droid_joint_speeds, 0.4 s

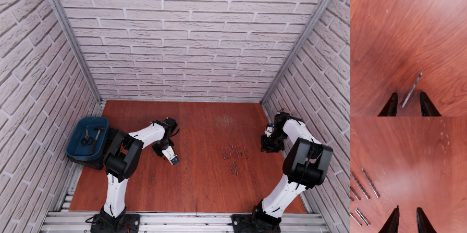R joints -21 108 83 -65 -1 -6, 327 -432 76, -1 1 -100, -27 -96 0, 22. L joints -30 117 83 -54 -1 111, 332 113 21, 2 0 -100, -62 78 -1, 30. Camera -106 74 887, 63 -2 -78, 0 -100 3

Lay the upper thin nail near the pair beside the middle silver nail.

[0.00, 0.00, 0.00, 0.00, 0.00, 0.00, 0.75, 0.00, -0.03, 0.01, -0.04, 0.00, -0.01, 1.00]
